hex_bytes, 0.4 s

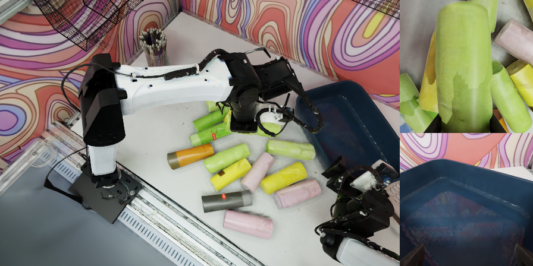R 436 608 142, 54 32 78, 81 7 -59, 92. L 128 562 263, 23 97 6, -13 10 -99, 39. Camera 699, -1 92 39, 100 1 0

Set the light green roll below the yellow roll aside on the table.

8008008008008008000007F180381B7EC7EC808FFF
